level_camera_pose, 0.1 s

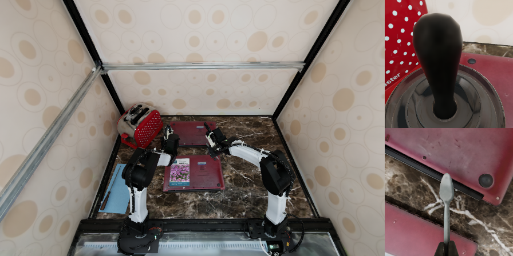R 127 842 507, -16 89 42, 89 -5 45, 5. L -150 824 607, -23 36 90, 97 5 23, 63. Camera 907, 0 77 63, 100 0 0
R532710377484589542589495545005 L463706402477536590597505523063

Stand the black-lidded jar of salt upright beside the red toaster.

R527702373483582555596500529000 L456698400458530586590500544050
